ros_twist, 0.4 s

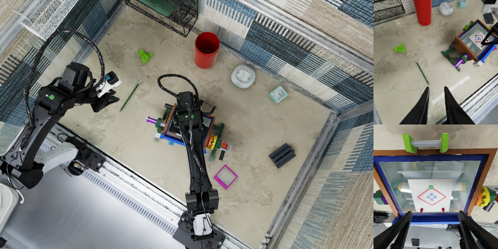R 305 -49 171, -1 0 -100, 20 -98 0, 87. L 263 248 243, 47 -38 -79, -50 -86 12, 27. Camera 163 -126 1189, 16 9 -98, 53 -85 0

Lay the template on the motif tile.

right_twist: {linear: {x: -0.050, y: -0.131, z: 0.051}, angular: {x: -0.04, y: -0.01, z: -0.15}}
right_gripper: {position: 0.087}
left_twist: {linear: {x: 0.000, y: 0.000, z: 0.000}, angular: {x: 0.00, y: 0.00, z: 0.00}}
left_gripper: {position: 0.026}
